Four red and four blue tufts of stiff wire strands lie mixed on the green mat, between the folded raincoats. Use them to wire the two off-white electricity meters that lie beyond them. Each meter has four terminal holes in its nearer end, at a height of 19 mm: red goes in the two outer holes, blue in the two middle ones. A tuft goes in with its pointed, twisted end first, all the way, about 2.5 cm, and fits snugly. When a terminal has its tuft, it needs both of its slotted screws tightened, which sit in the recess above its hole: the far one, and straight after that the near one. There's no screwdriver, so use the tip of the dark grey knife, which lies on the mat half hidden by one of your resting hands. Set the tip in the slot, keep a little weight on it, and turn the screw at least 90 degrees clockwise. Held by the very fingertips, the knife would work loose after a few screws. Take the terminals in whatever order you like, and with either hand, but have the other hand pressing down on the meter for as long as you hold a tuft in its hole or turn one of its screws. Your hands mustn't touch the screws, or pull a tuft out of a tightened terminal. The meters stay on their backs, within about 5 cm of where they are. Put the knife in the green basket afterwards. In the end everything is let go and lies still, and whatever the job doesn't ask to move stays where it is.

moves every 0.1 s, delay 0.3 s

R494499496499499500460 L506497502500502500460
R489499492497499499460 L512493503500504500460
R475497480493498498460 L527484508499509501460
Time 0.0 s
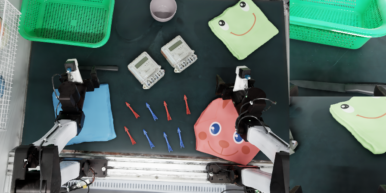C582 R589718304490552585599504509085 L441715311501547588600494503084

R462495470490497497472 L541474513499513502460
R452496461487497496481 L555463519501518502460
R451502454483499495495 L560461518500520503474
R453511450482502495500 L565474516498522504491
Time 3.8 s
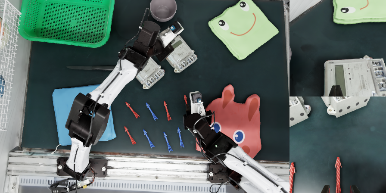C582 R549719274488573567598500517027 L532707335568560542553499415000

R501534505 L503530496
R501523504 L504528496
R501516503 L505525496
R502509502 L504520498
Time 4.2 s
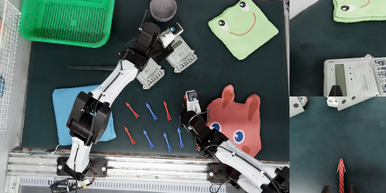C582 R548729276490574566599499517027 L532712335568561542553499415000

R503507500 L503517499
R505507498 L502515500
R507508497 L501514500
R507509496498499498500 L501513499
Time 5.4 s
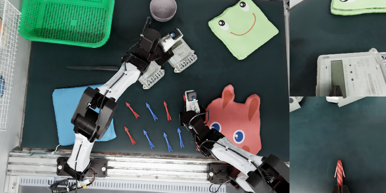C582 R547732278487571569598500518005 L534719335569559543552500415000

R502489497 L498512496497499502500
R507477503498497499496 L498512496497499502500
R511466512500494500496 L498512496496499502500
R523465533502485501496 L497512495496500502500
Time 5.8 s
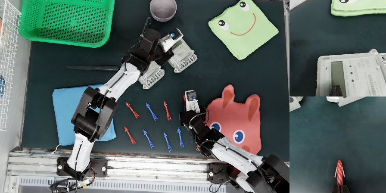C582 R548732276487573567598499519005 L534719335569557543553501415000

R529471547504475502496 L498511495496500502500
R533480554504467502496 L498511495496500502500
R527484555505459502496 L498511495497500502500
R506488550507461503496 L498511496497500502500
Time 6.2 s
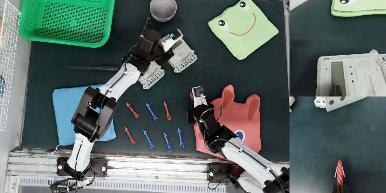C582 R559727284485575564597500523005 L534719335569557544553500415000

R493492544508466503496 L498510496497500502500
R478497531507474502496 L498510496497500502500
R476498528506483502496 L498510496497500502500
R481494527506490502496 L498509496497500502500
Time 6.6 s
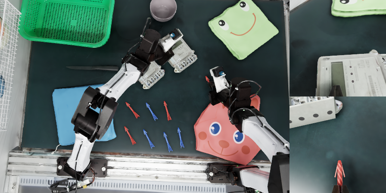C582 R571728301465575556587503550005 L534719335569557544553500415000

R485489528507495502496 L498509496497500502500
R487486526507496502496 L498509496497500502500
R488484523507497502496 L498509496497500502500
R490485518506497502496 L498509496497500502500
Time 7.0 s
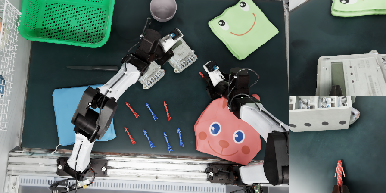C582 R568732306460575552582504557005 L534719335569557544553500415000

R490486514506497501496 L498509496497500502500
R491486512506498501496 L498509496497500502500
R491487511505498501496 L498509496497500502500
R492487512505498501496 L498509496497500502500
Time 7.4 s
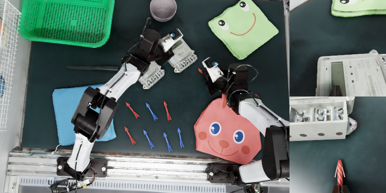C582 R567731308460575553582503558005 L534719335569557544553500415000

R492487512505498501496 L498509496497500502500
R493488510505498501496 L498509496497500502500
R495493506503499501496 L498509496497500502500
R498496503 L498509496497500502500
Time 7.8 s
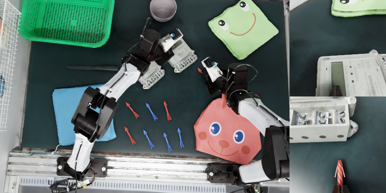C582 R566729310459573554581502559005 L534719335569557544553500415000

R499497502 L498509496497500502500
R499498502 L498509496497500502500
L498509496497500502500
L498509496497500502500
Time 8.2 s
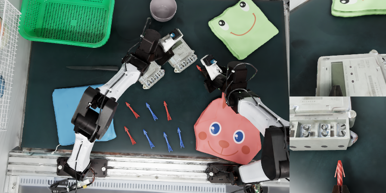C582 R565728311458572555581501559005 L534719335569557544553500415000

L498509496497500502500
L498509496497500502500
L498509496497500502500
R499500501 L498509496497500502500
R499500503 L498509496497500502500
R497500506 L498509496497500502500
R496502507 L498509496497500502500
R497503504 L498509496497500502500
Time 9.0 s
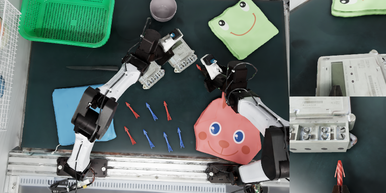C582 R564728312458571556580501560005 L534719335569557544553500415000

R498504503 L498509496497500502500
R498504504 L498509496497500502500
R499504503 L498509496497500502500
R499504503 L498509496497500502500
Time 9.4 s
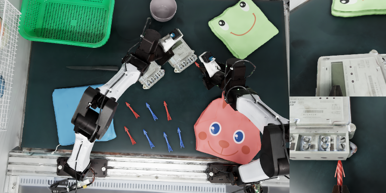C582 R563727314457571556580500560005 L534719335569557544553500415000

R499503503 L498509496497500502500
R498503504 L498509496497500502500
R498502504 L498509496497500502500
R500501503 L498509496497500502500
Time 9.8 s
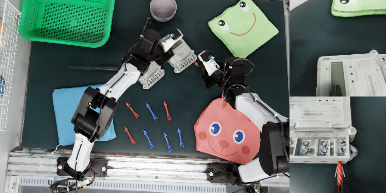C582 R562728315457571555580501561005 L534719335569557544553500415000

R501501501 L498509496497500502500
L498509496497500502500
L498509496497500502500
L498509496497500502500
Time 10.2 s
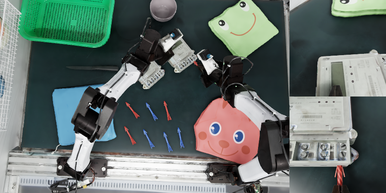C582 R561728316457571555580501560005 L534719335569557544553500415000

L498509496497500502500
L498509496497500502500
L498509496497500502500
L498509496497500502500
L498509496497500502500
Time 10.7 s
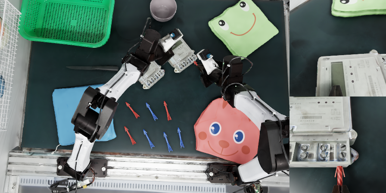C582 R561728316457571555580501560005 L534719335569557544553500415000

L498509496497500502500
L498509496497500502500
L498509496497500502500
R499501502 L498509496497500502500
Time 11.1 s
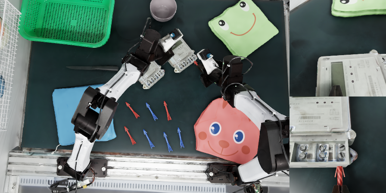C582 R561728316458572556580501559005 L534719335569557544553500415000

R497501505 L498509496497500502500
R494501509 L498509496497500502500
R491501511 L498509496497500502500
R492500511 L498509496497500502500
R493500510 L498509496497500502500
R495500506 L498509496497500502500
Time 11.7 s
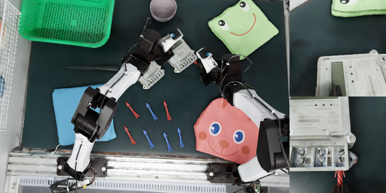C582 R560728319458572555580501560005 L534719335569557544553500415000

R497500504 L498509496497500502500
R499500502 L498509496497500502500
R499500502 L498509496497500502500
R499500502 L498509496497500502500
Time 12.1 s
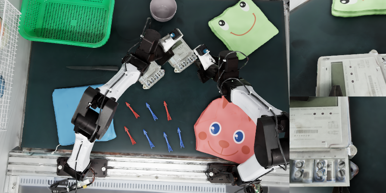C582 R559728320458572555580501559005 L534719335569557544553500415000

R499500502 L498509496497500502500
R499500502501500500514 L498509496497500502500
R499500502501500500511 L498509496497500502500
R499500502501500500508 L498509496497500502500
L498509496497500502500
L498509496497500502500
L498509496497500502500
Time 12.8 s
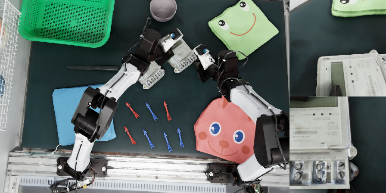C582 R558729321458572555581501559016 L534719335569557544553500415000

R500496499 L498508496497500502500
R501493498 L498509496497500502500
R498486494 L498509496497500502500
R495479489 L498509496497500502500
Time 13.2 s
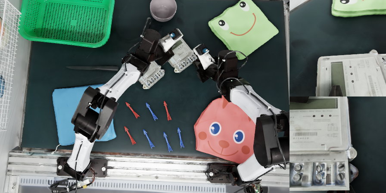C582 R558728321458572556581501559016 L534719335569557544553500415000

R484477476500501500511 L498509496497500502500
R474478465501502500511 L498509496497500502500
R464488451499503500506 L498509496497500502500
R461496448499504500500 L498509496497500502500
R461498449499506500500 L498509496497500502500
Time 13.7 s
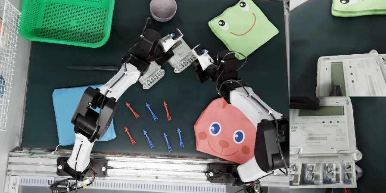C582 R551723314458572555580501560026 L534719335569557544553500415000

R463496452501508500500 L498509496497500502500
R464494454502509501500 L498509496497500502500
R465493455502510501500 L498509496497500502500
R466494456502511501500 L498509496497500502500
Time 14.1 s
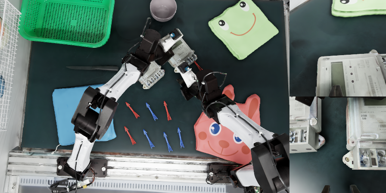C582 R535724295458574553579501561026 L534719335569557544553500415000

R467495456502512501500 L498509496497500502500
R471496458501512500500 L498508496497500502500
R475497460501512500500 L498509496497500502500
R486498472501512499500 L498509496497500502500
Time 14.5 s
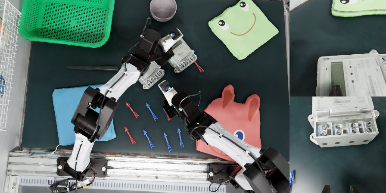C582 R520724281459574554580501560026 L534719335569557544553500415000

R492497484501511499500 L498509496497500502500
R501498497501510499500 L498509496497500502500
R507501502501508498500 L498509496497500502500
R509502503501505497500 L498509496497500502500
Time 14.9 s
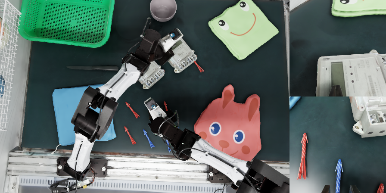C582 R509723268460573556583502556026 L534719335569557544553500415000

R508502502500503497500 L498509496497500502500
R507502501500502497500 L498509496497500502500
R506502501500502497500 L498509496497500502500
R505501501 L498509496497500502500
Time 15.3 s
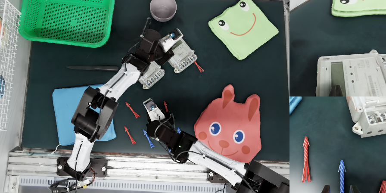C582 R510723268463572558585502552026 L534719335569557544553500415000

R503500501 L498509496497500502500
R502499501 L498509496497500502500
L498509496497500502500
L498509496497500502500
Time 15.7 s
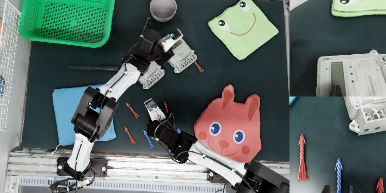C582 R511724268466573559586500551026 L534719335569557544553500415000

L498509496497500502500
L498509496497500502500
L498509496497500502500
L498509496497500502500
L498509496497500502500
L498509496497500502500
L498509496497500502500
R498505502 L498509496497500502500
R496511503 L498509496497500502500
R494522504501499501500 L498509496497500502500
R494531504 L498509496497500502500
R496529503 L498509496497500502500
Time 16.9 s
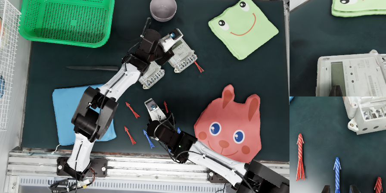C582 R511724269466573559586499551026 L534719335569557544553500415000

R499523501 L498509496497500502500
R501514500 L498509496497500502500
R502510499 L498509496497500502500
R504509498 L498509496497500502500
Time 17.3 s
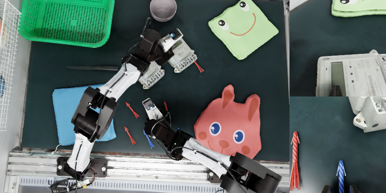C582 R509731270466573559586500551026 L534719335569557544553500415000

R505510497 L498509496497500502500
R506512497499498498500 L498509496497500502500
R506511497498498497500 L498509496497500502500
R504507498499498498474 L498509496497500502500
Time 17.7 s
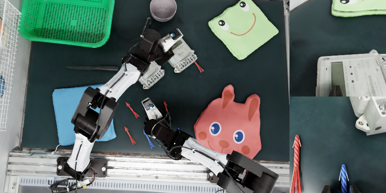C582 R508732270464571560586501551026 L534719335569557544553500415000

R502504498499499499474 L498508496497500502500
R502505497498499499491 L498509496497500502500
R502504497 L498509496497500502500
R502504497 L498509496497500502500
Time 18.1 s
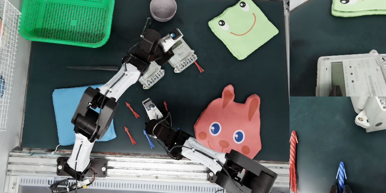C582 R509733270464572560586500552005 L534719335569557544553500415000

R502504497 L498509496497500502500
R503498498 L498509496497500502500
R503491498 L498509496497500502500
R508479501 L498509496497500502500
R514468504 L498509496497500502500
R529467515501499499496 L498509496497500502500
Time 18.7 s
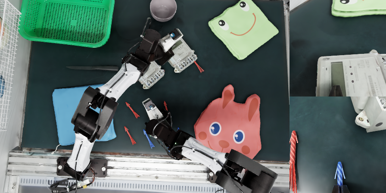C582 R509733270463572559585501552005 L534719335569557544553500415000

R540469526503497502496 L498509496497500502500
R552479532503496502496 L498508496497500502500
R554485532503494502496 L498509496497500502500
R549483533505491503496 L498509496497500502500
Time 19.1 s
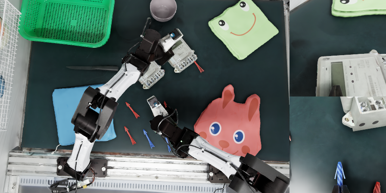C582 R518727274466575557586500551005 L534719335569557544553500415000

R544479534506489505496 L498509496497500502500
R542477537508488506496 L498509496497500502500
R542477537509488506496 L498509496497500502500
R539479536509487505496 L498509496497500502500
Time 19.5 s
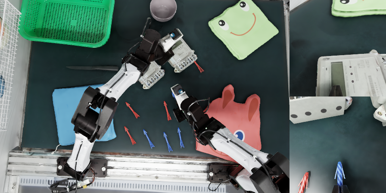C582 R542729284469578554587500550005 L534719335569557544553500415000

R535481536509487504496 L498509496497500502500
R516487535508488503496 L498508496497500502500
R500494534507489502496 L498509496497500502500
R486497530506490502496 L498509496497500502500
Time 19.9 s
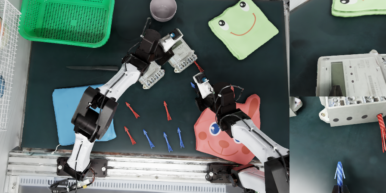C582 R563728295464576555585503553005 L534719335569557544553500415000

R482495530507493502496 L498509496497500502500
R484488531508496502496 L498509496497500502500
R486485531508497502496 L498509496497500502500
R487485526507498502496 L498509496497500502500
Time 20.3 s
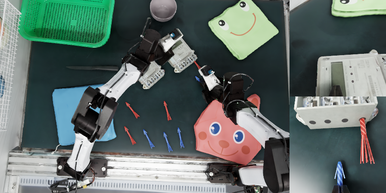C582 R563732301460576551581504558005 L534719335569557544553500415000

R488485522507498502496 L498509496497500502500
R489485516506498501496 L498509496497500502500
R490485513506498501496 L498509496497500502500
R491485512506498501496 L498508496497500502500
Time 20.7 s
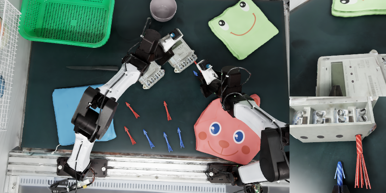C582 R562732306459575552581504558005 L534719335569557544553500415000

R491485512506498501496 L498508496497500502500
R491485512506498501496 L498509496497500502500
R492487511505499501496 L498509496497500502500
R495490508504499501496 L498508496497500502500
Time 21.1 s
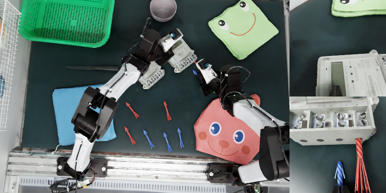C582 R561732307459575552581503559005 L534719335569557544553500415000

R499494504 L498509496497500502500
R500496502 L498509496497500502500
R500497501 L498508496497500502500
R500498501 L498509496497500502500
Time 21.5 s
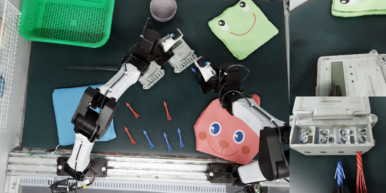C582 R559729309457572554580502560005 L534719335569557544553500415000

R500498501 L498509496497500502500
R500498500 L498509496497500502500
L498509496497500502500
L498509496497500502500
L498509496497500502500
L498509496497500502500
R500498501 L498509496497500502500
R500498502 L498509496497500502500
R499498503 L498509496497500502500
R499498504 L498509496497500502500
R498498505 L498509496497500502500
R497500505 L498509496497500502500
R496502505 L498509496497500502500
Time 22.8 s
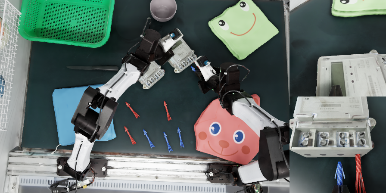C582 R559728310457572555580501560005 L534719335569557544553500415000

R494504505 L498509496497500502500
R494508502 L498509496497500502500
R494509502 L498509496497500502500
R494509502 L498508496497500502500
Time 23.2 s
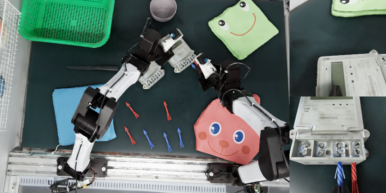C582 R558726312457570557580500560005 L534719335569557544553500415000

R494509502 L498509496497500502500
R494508502 L498509496497500502500
R495508502 L498509496497500502500
R495506502 L498509496497501502500
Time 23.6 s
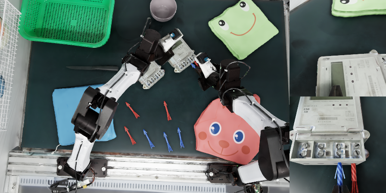C582 R558726312457571556580501560005 L534719335569557544553500415000

R497502502 L498509496497501502500
L498509496497501502500
R503500499 L498509496497501502500
R503500499 L498509496497501502500
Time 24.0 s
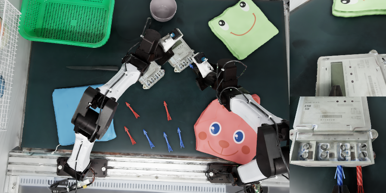C582 R556728313457572555579501561005 L534719336569557544553501416000

R502500499 L498509496497500502500
R503500499 L498509496497500502500
R502500499 L498509496497500502500
R502500499 L498509496497501502500
L498509496497501502500
L498508496497501502500
L498509496497500502500
R499500501 L498509496497501502500
R497500503 L498509496497500502500
R494500508 L498509496497500502500
R492500513 L498509496497501502500
R491500516 L498509496497501502500
R490500514 L498509496497501502500
R493500510 L498509496497500502500
R496500507 L498509496497500502500
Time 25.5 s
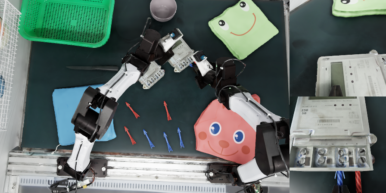C582 R555728316457572555579502561005 L534719336569557544553501416000

R497500505 L498509496497501502500
R497500505 L498509496497501502500
R497500505 L498509496497501502500
R497500505 L498509496497501502500
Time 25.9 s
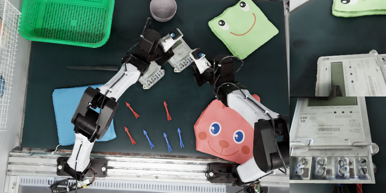C582 R554728317457572554580502561005 L534719336569557544553501416000

R498500504501501499514 L498509496497501502500
R499500502501501499511 L498509496497501502500
R500500502501500500508 L498509496497500502500
L498509496497501502500
L498509496497501502500
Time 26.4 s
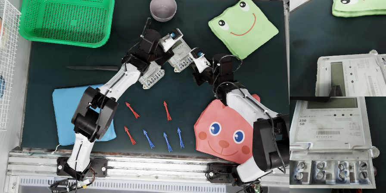C582 R553728318457572555580501560016 L534719336569557544554501416000

L498509496497501502500
R500497500 L498509496497501502500
R501493499 L498509496497500502500
R500486492500501500511 L498509496497501502500
R500479484500502500511 L498508496497501502500
R497478464500506500506 L498508496497501502500
R494483444499509500500 L498509496497501502500
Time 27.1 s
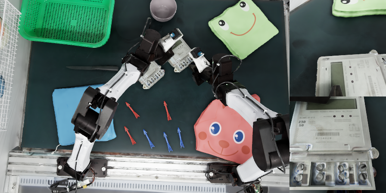C582 R553728318457572555580501560020 L534719336569557544554501416000

R492494428497512499500 L498509496497501502500
R493500427498515499500 L498509496497501502500
R496500429499518500500 L498509496497500502500
R498499431500520500500 L498509496497501502500
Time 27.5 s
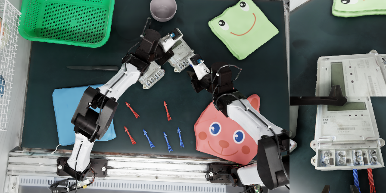C582 R549723300460572557583501556026 L534719336569557544554501416000

R500498433501521500500 L498509496497500502500
R502500433500522500500 L498508496497501502500
R507505431499524499500 L498509496497501502500
R512509431498525497500 L498509496497501502500
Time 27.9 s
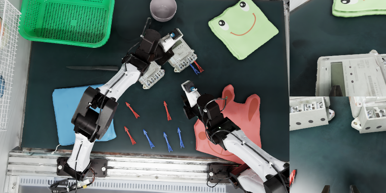C582 R541721276465571561587502549026 L534719336569557544554501416000

R517511433498526496500 L498509496497501502500
R522511438499527495500 L498509496497501502500
R527508456500526494500 L498509496497501502500
R526502474503524495500 L498509496497501502500
